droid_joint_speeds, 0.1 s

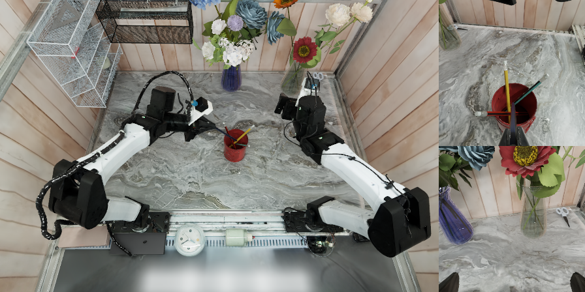R joints 22 64 41 4 26 14, 367 -236 252, 95 -8 -30, -11 -99 -10, 94. L joints -23 77 53 -16 49 33, 274 52 224, 16 -89 -42, -98 -18 0, 6. Camera -158 26 881, 48 0 -88, 0 -100 0

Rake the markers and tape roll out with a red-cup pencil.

[0.00, 0.00, 0.00, 0.00, 0.00, 0.00, 0.00, -0.03, -0.24, 0.49, -0.29, -0.60, -0.43, 1.00]
